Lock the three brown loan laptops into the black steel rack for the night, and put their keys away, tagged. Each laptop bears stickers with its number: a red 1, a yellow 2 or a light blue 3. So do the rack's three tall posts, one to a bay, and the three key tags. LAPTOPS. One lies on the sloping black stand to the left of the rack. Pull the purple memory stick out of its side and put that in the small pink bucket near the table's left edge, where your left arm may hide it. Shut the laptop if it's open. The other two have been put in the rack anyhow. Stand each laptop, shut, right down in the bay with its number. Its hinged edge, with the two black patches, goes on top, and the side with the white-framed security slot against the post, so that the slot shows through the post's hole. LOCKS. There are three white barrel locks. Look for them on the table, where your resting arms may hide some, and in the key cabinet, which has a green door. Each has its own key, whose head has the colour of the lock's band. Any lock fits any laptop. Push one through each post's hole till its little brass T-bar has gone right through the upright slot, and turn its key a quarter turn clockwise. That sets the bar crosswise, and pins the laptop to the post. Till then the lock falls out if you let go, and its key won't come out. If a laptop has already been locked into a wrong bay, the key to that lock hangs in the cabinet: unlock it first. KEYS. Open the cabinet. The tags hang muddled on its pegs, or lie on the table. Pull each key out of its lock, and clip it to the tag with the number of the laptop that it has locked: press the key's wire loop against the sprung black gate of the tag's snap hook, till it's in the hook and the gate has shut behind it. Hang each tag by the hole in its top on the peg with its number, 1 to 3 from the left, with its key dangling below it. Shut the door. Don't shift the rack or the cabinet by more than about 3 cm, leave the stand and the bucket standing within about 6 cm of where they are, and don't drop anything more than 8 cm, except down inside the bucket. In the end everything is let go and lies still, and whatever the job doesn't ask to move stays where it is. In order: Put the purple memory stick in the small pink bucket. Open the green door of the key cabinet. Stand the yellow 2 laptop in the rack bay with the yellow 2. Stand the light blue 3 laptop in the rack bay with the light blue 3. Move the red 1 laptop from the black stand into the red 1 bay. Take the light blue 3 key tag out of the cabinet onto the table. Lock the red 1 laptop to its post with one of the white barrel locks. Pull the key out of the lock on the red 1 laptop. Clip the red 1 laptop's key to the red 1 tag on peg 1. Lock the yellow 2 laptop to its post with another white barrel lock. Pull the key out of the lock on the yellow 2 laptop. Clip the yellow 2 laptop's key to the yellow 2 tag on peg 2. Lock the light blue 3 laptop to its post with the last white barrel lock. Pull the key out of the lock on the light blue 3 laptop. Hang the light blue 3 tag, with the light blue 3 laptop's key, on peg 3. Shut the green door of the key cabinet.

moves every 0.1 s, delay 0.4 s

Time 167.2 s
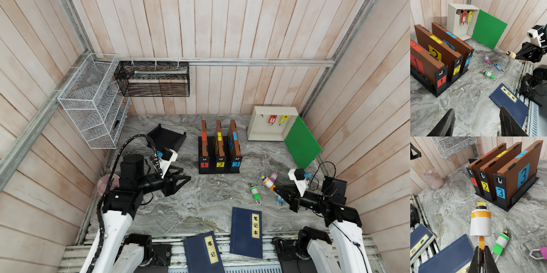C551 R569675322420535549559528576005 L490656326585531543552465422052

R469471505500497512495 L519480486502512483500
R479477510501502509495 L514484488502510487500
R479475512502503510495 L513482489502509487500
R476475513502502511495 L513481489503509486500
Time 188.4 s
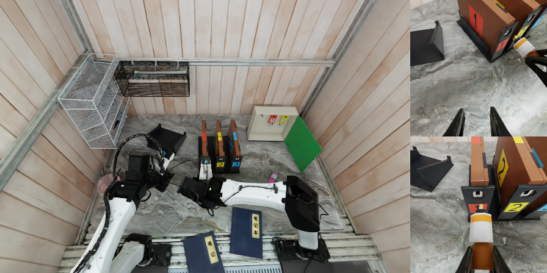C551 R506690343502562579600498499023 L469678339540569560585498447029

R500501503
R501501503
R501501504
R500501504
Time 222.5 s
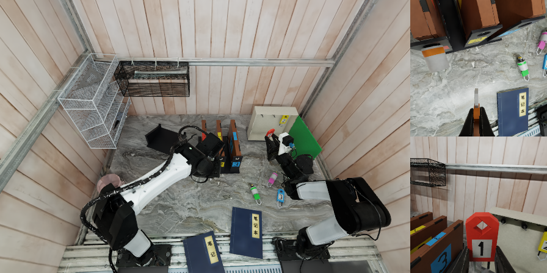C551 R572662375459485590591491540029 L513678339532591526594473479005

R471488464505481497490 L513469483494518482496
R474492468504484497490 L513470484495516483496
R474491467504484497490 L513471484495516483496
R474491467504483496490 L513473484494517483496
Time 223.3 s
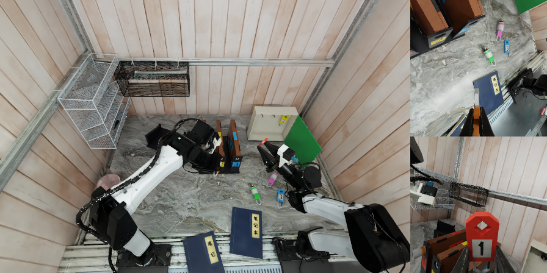C551 R556649354431472567572478566029 L519664336559580509577448462005

R474500467502483495490 L512476483493516483496
R473501466502483495490 L511473483493517482496
R475502468502484495490 L511473484493516483496
R475502468503484495490 L511472484492517482496
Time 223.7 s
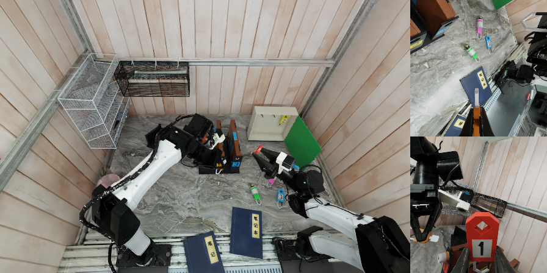C551 R548644342419470551559471575029 L522658334569573498565438456005

R476502468503484496490 L511472483492517482496
R476501470503485496490 L510473483492516482496
R484501481502490497490 L506479485493512486496
R487499485502492497490 L504480486494510487496
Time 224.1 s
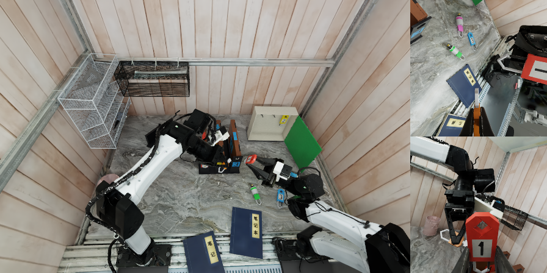C551 R540642331411470534544465583029 L525652332576564486551429452005

R488498487502493497490 L503481487494509488496
R487497486502492498490 L504481489494509488496
R489495488502493498490 L504483490494508489496
R490494491502495498490 L503485491495507490496
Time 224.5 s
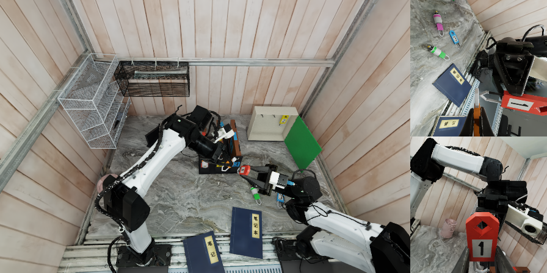C551 R535642323407471521532460586029 L527648330580555475539422450005

R491495493502496499490 L501486491495506490496
R492495494501496499490 L501486491495506491496
R493496495501496499490 L501486492495506491496
R493495496501496499490 L502486493495505491496
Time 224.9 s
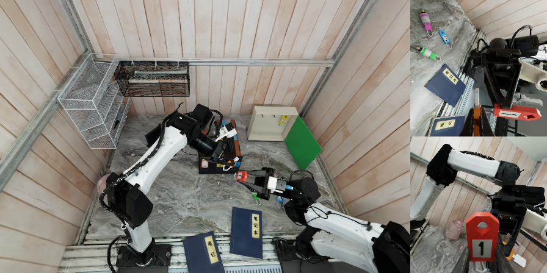C551 R531642318405472513524458587029 L529645329581550470532419450005

R493495496501496499490 L501487493495505491496
R494496498 L501488493495504492496
R495498501 L501489494496503492496
R496498503 L500490495496503493496
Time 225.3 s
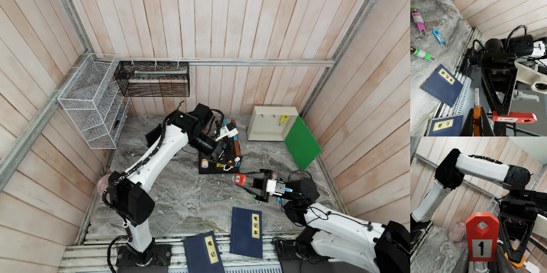C551 R530641315404472509521456587029 L529644329581548467528418450005

R496498503 L500490495496502493496
R496498503 L500490495496502493496
R496498503 L500492496496502494496
R497499503 L500494496497502496496
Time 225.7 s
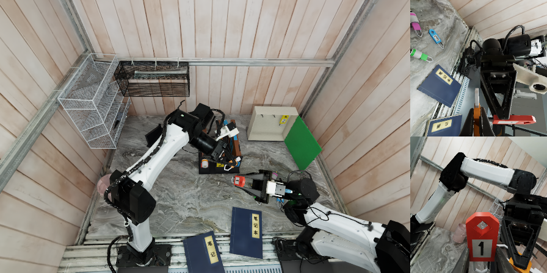C551 R529641314404472507519455587029 L530643328582546465526417450005

R498500502 L500497496498501498496
L500499498
hold
hold
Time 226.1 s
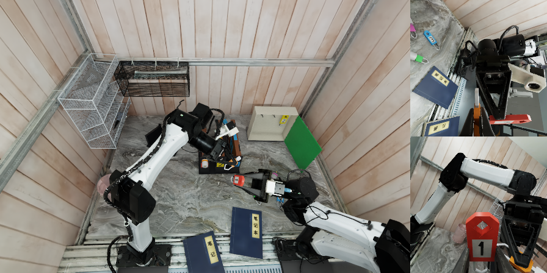C551 R528640314404472506519455587029 L530641328583541463521415451005

hold
hold
hold
L503501499
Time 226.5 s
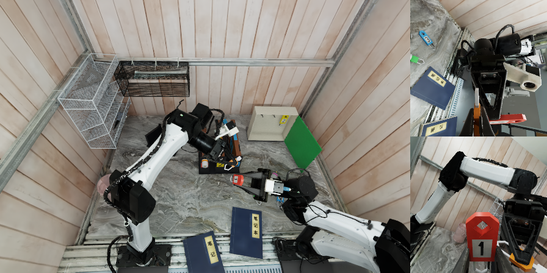C551 R528640314404473506518456588029 L530640327584540462519414452005

L507500499
L514499499
L520498499
L522499499
L520501501
L513504502
L508507502
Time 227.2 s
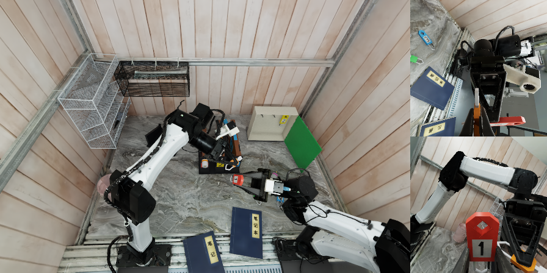C551 R528640315404473506518456588029 L532640326583540462520414453005

L504509500
L502505497503499500496
L500501496505499499496
L499497494506499499496
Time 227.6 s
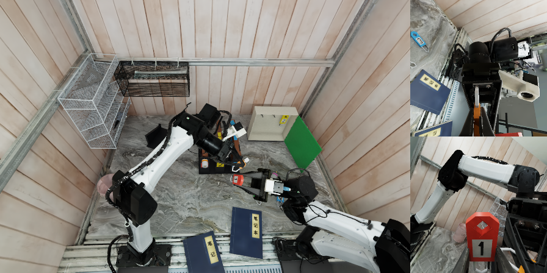C551 R528640315404473506518456588029 L536641325583539461519413455005

L499495493506499499496
L500495493506499499496
L500498494506499499496
L500499493505499500496
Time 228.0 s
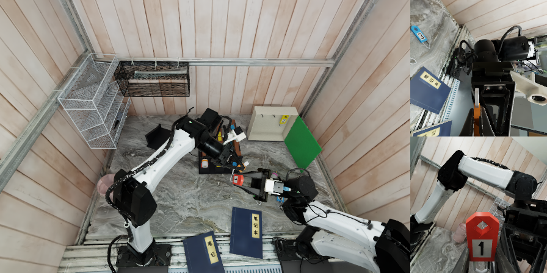C551 R528640315404473506518456588029 L536644324583539460520412457005

R501500502 L500500493505499500496
R501499502 L499500492504499500496
R501499502 L499501492504499501496
R501499503 L500501492503499502496
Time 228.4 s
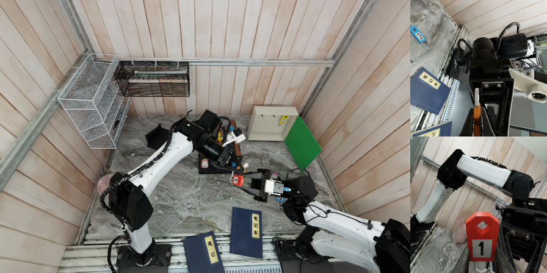C551 R528641314404473505517455588029 L536644323584538461519412456005

R501499503 L501501493503500502496
R501499503 L501501494503500502496
R501499503 L501501494502500502496
R501499503 L501501494502500502496
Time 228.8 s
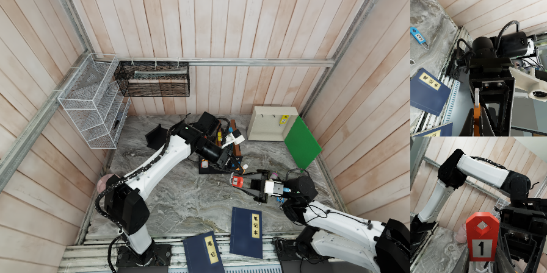C551 R528641313404473504516455588029 L535645322585538462518413454005

R501499503 L501501494502500502496
R501499503 L500501494
R501499503 L500501494
R501499503 L500501494
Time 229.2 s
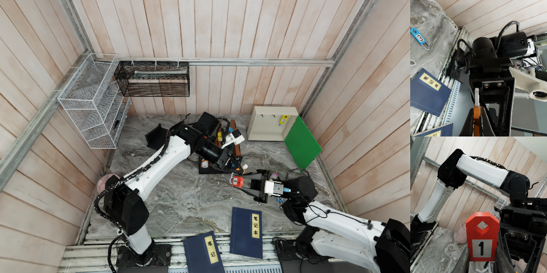C551 R528641313404473504516455588029 L535645322585538463518413454005

R501499503 L500501494
R501499503 L500501494
R501499503 L500501494498501501496
R501499503 L500502495498502501496
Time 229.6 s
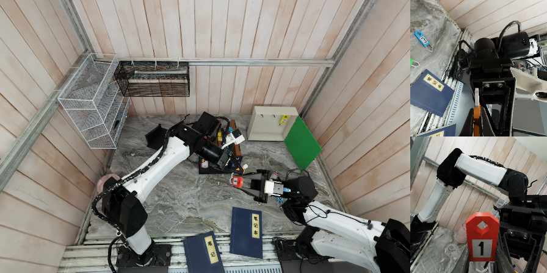C551 R528641313404473504516455588029 L535645322585540465520415451005

R501499503 L500504495497502501496
R501499503 L499506496497502501496
R501499503 L498509498497502501496
R501499502 L498511499497502501496
R501499502 L497513500497502501496
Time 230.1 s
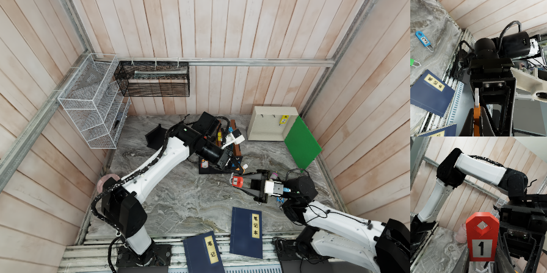C551 R528641313404473504516455588029 L535645322585540465520416450005

R501499502 L497514502497501501496
R501498502 L496515504496501501496
R502497502 L496515506496501502496
R500500496 L496510510
R499500495 L497509511
R499500495 L497509513
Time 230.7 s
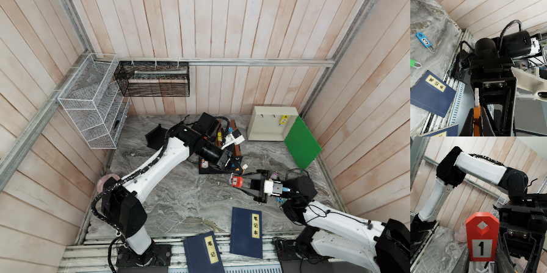C551 R528640315404473507519456588029 L535647322584541464520415451005

R500499495 L497509513
R500499495 L497509513
R500498495 L497509512
R500498495 L497509512
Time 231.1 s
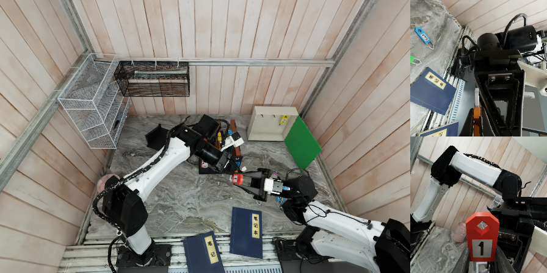C551 R528641315404473508519457588029 L534648322584540463519415451005

R500498495 L498509513
R500498495 L498508513
R500498496 L498508513
R500498496 L499507512
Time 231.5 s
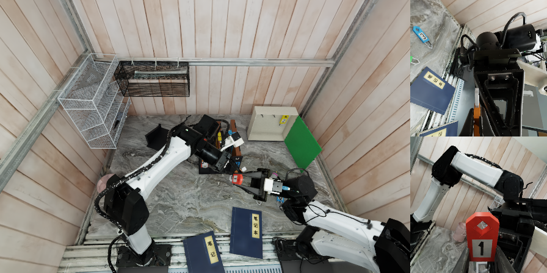C551 R528641315404473507519457588029 L534648321583539461518415451005

R500499497 L499505509
R500499498 L499504506
R501499498 L499504505
R501499498 L499504505
